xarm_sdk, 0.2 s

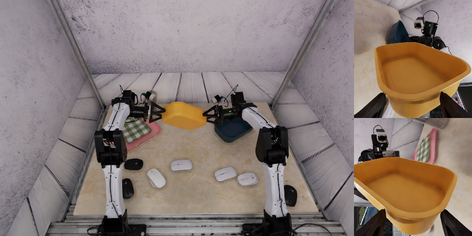R 504 -85 166, 3 97 -23, 30 -23 -92, 72. L 491 147 210, 7 -98 -19, -31 -20 93, 73. Camera -131 65 885, 66 1 -75, 0 -100 -1
right.set_servo_cartesian([503.6, -84.9, 166.3, -104.1, -17.5, 2.7])
right.set_gripper_position(717)
left.set_servo_cartesian([490.7, 147.1, 210.4, 101.8, -18.6, 0.0])
left.set_gripper_position(723)

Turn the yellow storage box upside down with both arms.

right.set_servo_cartesian([488.9, -80.9, 199.6, -99.3, -8.2, 0.6])
left.set_servo_cartesian([485.4, 130.0, 220.6, 101.6, -6.6, 1.7])
left.set_gripper_position(709)
